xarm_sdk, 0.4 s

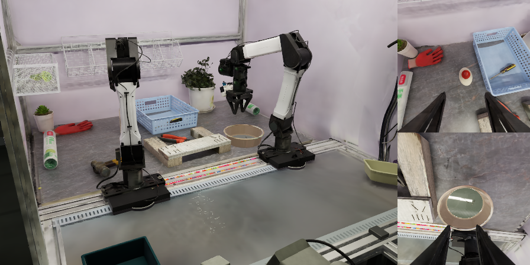R 215 -231 138, 0 0 -100, 17 -99 0, 45. L 444 205 233, 70 -9 -71, -13 -99 0, 70. Camera -931 530 587, 83 -41 -38, -44 -90 0
right.set_servo_cartesian([215.2, -231.1, 138.0, 179.9, 0.2, 9.6])
right.set_gripper_position(408)
left.set_servo_cartesian([443.5, 204.9, 232.6, 179.7, -44.8, -7.2])
left.set_gripper_position(637)

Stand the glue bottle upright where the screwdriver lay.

finish()
